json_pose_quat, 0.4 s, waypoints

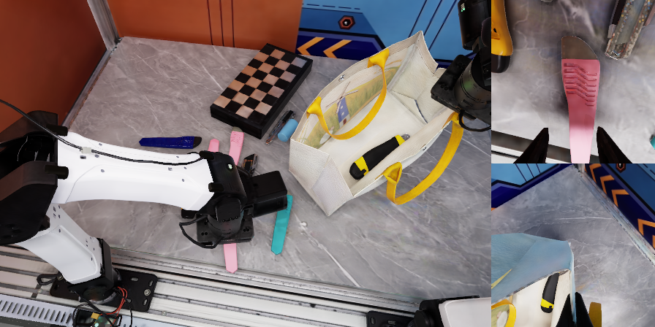R 332 -298 281, 54 -31 -79, -55 -83 -5, 4. L 131 86 39, 12 7 -99, 26 -96 -4, 49. Camera -120 3 687, 55 9 -83, 16 -99 0
{"right": {"position": [0.332, -0.298, 0.281], "rotation": [0.070, 0.902, -0.281, 0.319], "gripper": 0.004}, "left": {"position": [0.131, 0.086, 0.039], "rotation": [0.028, -0.989, -0.132, -0.063], "gripper": 0.049}}

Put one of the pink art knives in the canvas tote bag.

{"right": {"rotation": [0.070, 0.902, -0.282, 0.319], "gripper": 0.000}, "left": {"position": [0.139, 0.080, 0.017], "rotation": [0.015, -0.989, -0.129, -0.065], "gripper": 0.047}}
